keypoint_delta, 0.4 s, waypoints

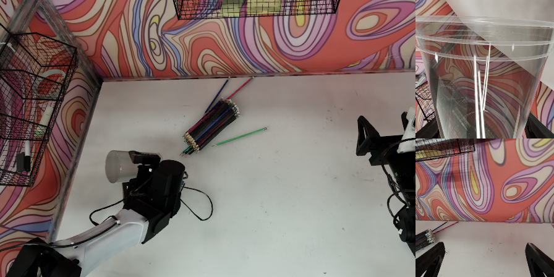R 295 593 362, -10 5 99, 99 13 9, 89. L -304 715 343, -68 27 68, -38 66 -64, 86. Camera 846, -12 86 50, 99 13 0

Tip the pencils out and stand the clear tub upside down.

R500500500 L537497534488473496507533497
